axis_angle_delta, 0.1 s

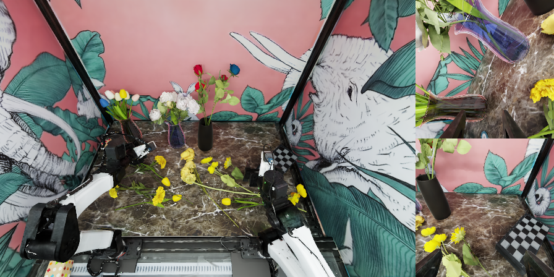R 259 -273 254, 94 -2 -33, -3 -100 0, 93. L 403 242 187, 87 -25 -42, -49 -42 -76, 42. Camera -118 -53 882, 63 -2 -77, 0 -100 2

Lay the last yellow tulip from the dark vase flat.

right position: -1.1 -0.2 0.8; rotation: -0.04 0.25 0.97 2.5; gripper: 9.4
left position: 3.9 2.4 4.6; rotation: -0.56 -0.58 0.59 16.9; gripper: 4.2
